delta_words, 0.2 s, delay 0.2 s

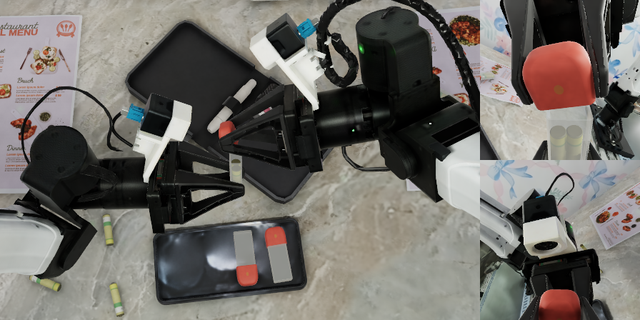R -3 616 266, -97 22 -9, 7 61 79, 29. L -7 672 233, 100 -2 1, 0 -44 -90, 25. Camera 850, 0 93 36, 100 0 0

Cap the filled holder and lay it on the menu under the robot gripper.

R right 4 down 22 near 9 tipnear 2 tipright 2 close 29 L left 1 up 1 away 3 tipaway 0 close 25
